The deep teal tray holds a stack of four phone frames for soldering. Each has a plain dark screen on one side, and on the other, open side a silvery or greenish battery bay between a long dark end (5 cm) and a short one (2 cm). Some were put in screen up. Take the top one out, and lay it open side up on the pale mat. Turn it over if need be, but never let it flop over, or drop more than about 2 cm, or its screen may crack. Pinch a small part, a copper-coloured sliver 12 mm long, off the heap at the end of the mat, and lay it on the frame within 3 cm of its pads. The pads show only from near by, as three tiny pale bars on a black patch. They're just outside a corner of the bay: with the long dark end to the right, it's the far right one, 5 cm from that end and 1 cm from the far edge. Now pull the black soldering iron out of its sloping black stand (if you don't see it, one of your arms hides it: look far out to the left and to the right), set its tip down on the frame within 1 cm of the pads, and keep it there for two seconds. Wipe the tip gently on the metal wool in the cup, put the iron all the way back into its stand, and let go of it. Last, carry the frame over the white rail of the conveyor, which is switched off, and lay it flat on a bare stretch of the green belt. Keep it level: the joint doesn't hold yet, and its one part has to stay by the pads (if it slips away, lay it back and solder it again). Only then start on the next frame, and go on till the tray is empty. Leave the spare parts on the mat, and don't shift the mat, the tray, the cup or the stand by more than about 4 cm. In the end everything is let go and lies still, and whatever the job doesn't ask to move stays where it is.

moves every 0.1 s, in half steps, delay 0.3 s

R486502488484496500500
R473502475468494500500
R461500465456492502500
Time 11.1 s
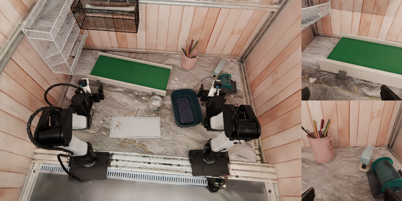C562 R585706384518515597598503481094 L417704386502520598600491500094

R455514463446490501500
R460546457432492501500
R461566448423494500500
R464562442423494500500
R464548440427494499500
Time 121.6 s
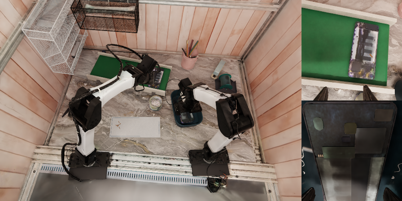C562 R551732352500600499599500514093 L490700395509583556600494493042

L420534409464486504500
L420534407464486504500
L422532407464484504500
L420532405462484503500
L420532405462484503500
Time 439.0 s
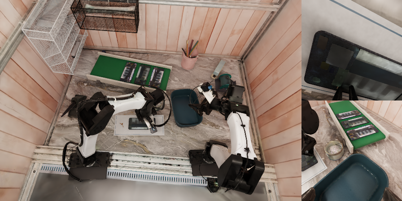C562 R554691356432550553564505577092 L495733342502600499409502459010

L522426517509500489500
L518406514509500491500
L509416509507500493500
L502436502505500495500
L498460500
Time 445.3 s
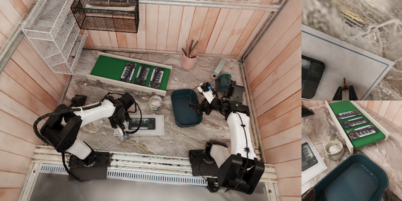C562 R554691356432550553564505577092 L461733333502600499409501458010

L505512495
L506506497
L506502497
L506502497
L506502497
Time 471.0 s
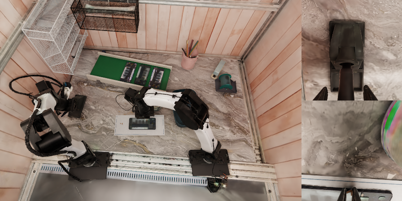C562 R492734346500600499600500504009 L387719361502594535600501490048

R504504500
R504504500
R504504500
R504504500
R504504500
R504504500
R504504500
R499490504502500502500
R491478509504500503500
R493472507
R495464507
R495466507
R495466507
R495466507
R495466507
R495466507
R491466507503500506500
R485468508503500508500
R485474506503500508500
R490482503503500508500
R494488501
R496496500
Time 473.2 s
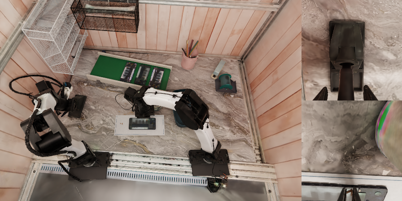C562 R492731346501600500600499504009 L387719361502594535600501490048

R498504498
R498508498
R498508498
R500508498
R501508496
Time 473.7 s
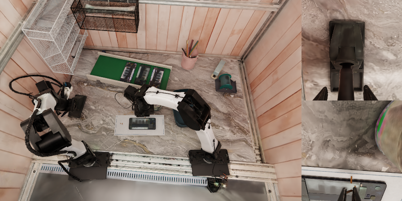C562 R491728347499600502600501504009 L387719361502594535600501490048

R501508496
R502506498
hold
hold
R481502496498502496500
R463500493495502493500
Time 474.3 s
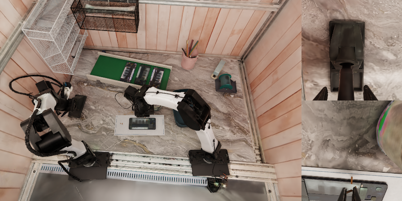C562 R491729347498600501600502504009 L387719361502594535600501490048

R440500491495502493500
R434506486495500491500
R439510481493502489500
R442508485493502489500
R447510482495502491500
R453512478495502491500
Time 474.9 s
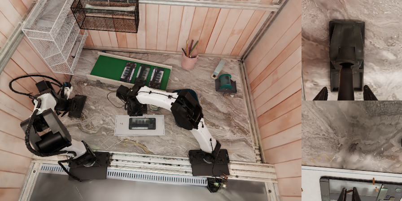C562 R481728347498600501600502504009 L387719361502594535600501490048

R462516472495502489500
R464518472495502491500
R470520473495502491500
R475518477497502492500
R477518481497502494500
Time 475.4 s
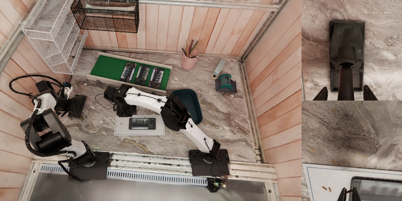C562 R467728346498600501600502505009 L387719361502594535600501490048

R486518484497502494500
R492522485497502494500
R494526487497500494500
R493528489497500494500
R495532489497500494500
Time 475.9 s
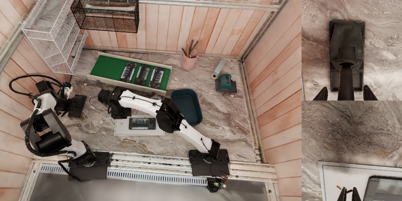C562 R462729344497600501600502504009 L387719361502594535600501490048

R499532488497500492500
R502530488497500492500
R503526490499500494500
R503524490
R503522490
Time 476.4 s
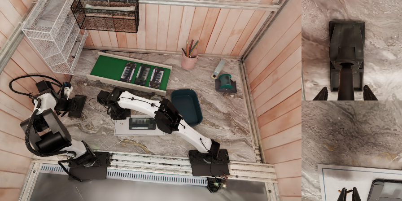C562 R461731344498600500600502504009 L387719361502594535600501490048

R501516490
R499512492
R499512492
R501512494
R502512498
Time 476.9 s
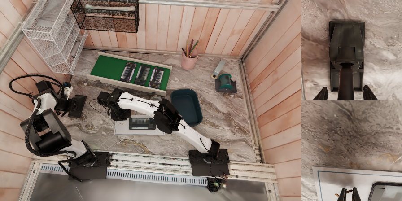C562 R461733343499600499600501504009 L387719361502594535600501490048

R504512500
R504510501
R504508501
R502504502
hold
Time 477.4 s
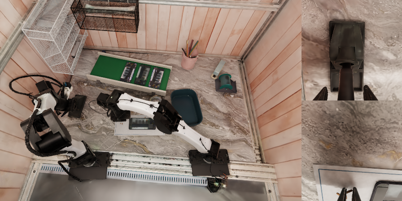C562 R461733342500600499600500504009 L387719361502594535600501490048

hold
hold
hold
hold
hold
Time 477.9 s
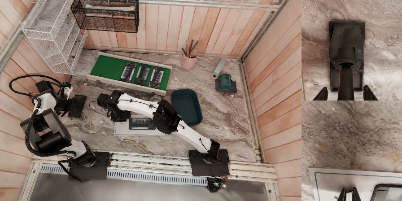C562 R461734342501600499600499504009 L387719361502594535600501490048

hold
hold
hold
R500496500500500500514
R500498500500500500506
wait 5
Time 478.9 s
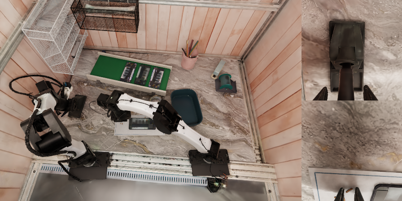C562 R461734342501600500600499504015 L387719361502594535600501490048

R498486500500500502500
R494470503500500504500
R489452507503498508500
R487440512505498511500
R523460509503498506500
R560474509
R582474510500498500500
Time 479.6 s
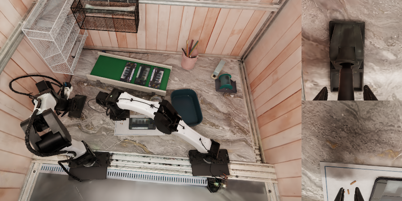C562 R459730343498600501600502504015 L387719361502594535600501490048

R573460523503498510500
R563458532506500515500
R566468530506498513500
R564476524505498511500
R555480521505496511500
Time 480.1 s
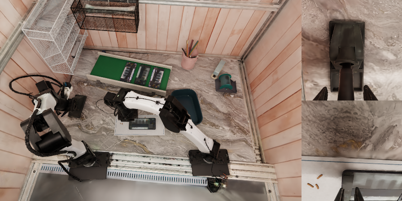C562 R474730341505600498600495504015 L387719361502594535600501490048

R541478519505496511500
R531480518505496511500
R524484517505498511500
R524486515505498509500
R522486513505498509500
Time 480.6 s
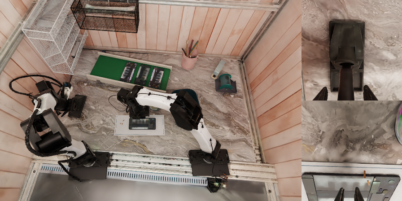C562 R487729344505600497600495504015 L387719361502594535600501490048

R514482512505498509500
R507486511505498509500
R503490512505498509500
R505494509505498507500
R507494507503500508500
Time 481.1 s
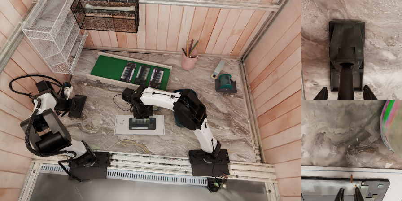C562 R491731344504600497600496504015 L387719361502594535600501490048

R505490509505500507500
R503486510505500507500
R501484510505500507500
R503482510503500508500
R503482508503500508500
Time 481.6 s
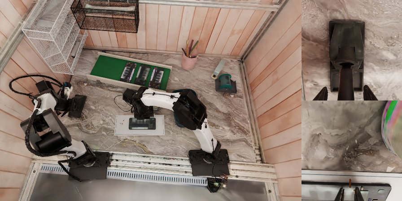C562 R492733344504600497600496504015 L387719361502594535600501490048

R503482508503500508500
R501482506503500506500
R499486504
R498494502
hold
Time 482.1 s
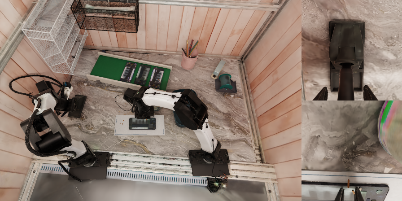C562 R493732345503600498600498504015 L387719361502594535600501490048

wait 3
R498506500
R496512500
R496516502
R496520502
R500524500
R503530496
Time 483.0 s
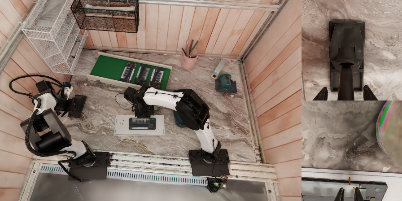C562 R492730346501600500600499504015 L387719361502594535600501490048

R505528495
R505524495
R502520498
R502520498
R503520496
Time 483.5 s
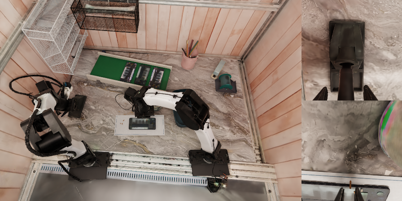C562 R492732346500600500600500504015 L387719361502594535600501490048

R503520496
R503518496
R505518495
R503512496
R502506498
R502504498
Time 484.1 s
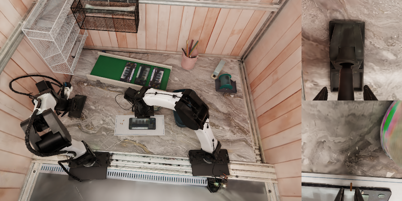C562 R492733346500600500600500504015 L387719361502594535600501490048

R502504498
R502504498
R502504498
R502504498
R502504498
R502504498
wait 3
R502504498500500500495
R502502498500500500495
R504502500500500498495
R504502500500500498495
R506502499500500498495
R504504500500500498495
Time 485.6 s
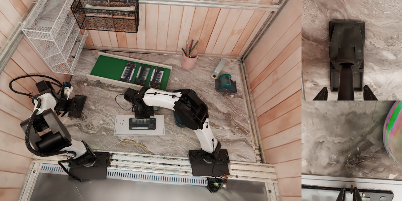C562 R491734346500600499600500504010 L387719361502594535600501490048

R504502500
R504502500
R504504500
R504502500
R498490502502500500508
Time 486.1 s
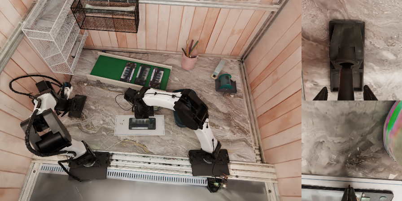C562 R491734346500600499600500504001 L387719361502594535600501490048

R491478507504500503500
R493470507
R495464507
R495464507
R495464507
R495464507
R493464507
R491466507505500505500
R485470512507500507500
R485474512507500507500
R487478510505500507500
R489482507505500507500
R492490503
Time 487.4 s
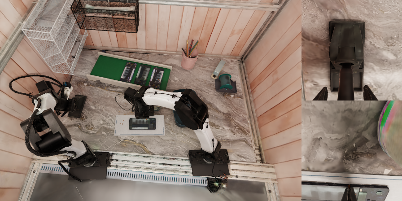C562 R492732346502600498600498504001 L387719361502594535600501490048

R496498502
R496504500
R498506500
R500506500
R502506500
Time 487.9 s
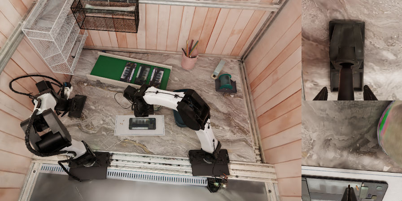C562 R491729347499600501600501504001 L387719361502594535600501490048

R502506498
R503506496
R503506496
R504504498
R502502498
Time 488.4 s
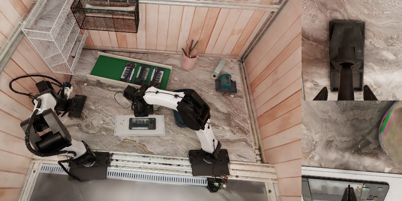C562 R490729347498600501600502504001 L387719361502594535600501490048

hold
R480500488498500496500
R459498481495502493500
R435496478495502493500
R422504472495502491500
R429512465493502489500
R435514466493504489500
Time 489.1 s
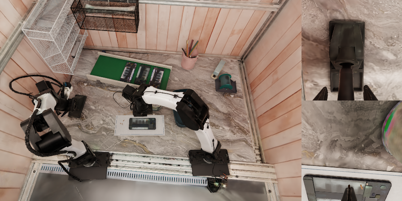C562 R487727347497600501600503504001 L387719361502594535600501490048

R443516463495504489500
R448518456495504491500
R461520446495502491500
R469524443495502491500
R483522460495504491500
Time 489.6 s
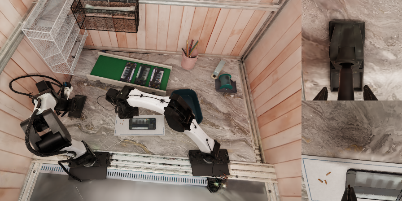C562 R470726343497600501600503504001 L387719361502594535600501490048

R482522466497504492500
R484522470497504492500
R480522468497502494500
R484522472497500494500
R489528477497500494500
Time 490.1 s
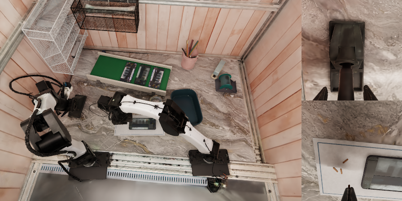C562 R463726336498600501600502504001 L387719361502594535600501490048

R494532483497502494500
R494536485497502494500
R496538484497500494500
R498542484497500494500
R500544486497500492500
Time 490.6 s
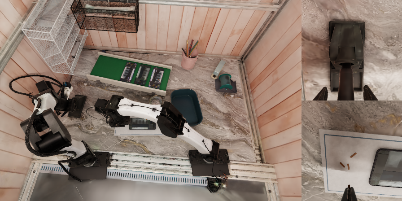C562 R461727333498600501600502504001 L387719361502594535600501490048

R502542488497500492500
R500536488497500492500
R500532488497500494500
R502532488497500492500
R502530488497500492500
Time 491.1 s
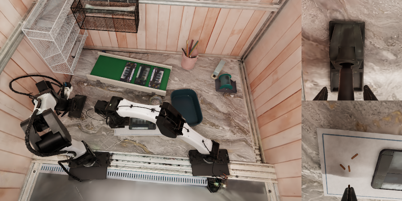C562 R460729332498600501600502504001 L387719361502594535600501490048

R502530488497500492500
R503524490497500494500
R501512494
hold
hold
hold
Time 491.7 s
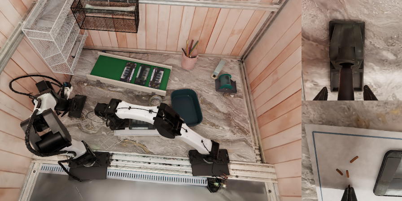C562 R461733331501600500600499504001 L387719361502594535600501490048

R498498500500500500514 L500500500500500500460
R498498500500500500511 L500500500500500500460
R498498500500500500506 L500500500500500500472
L498500500500500500483
L498500500500500500483
L498500500500500500483
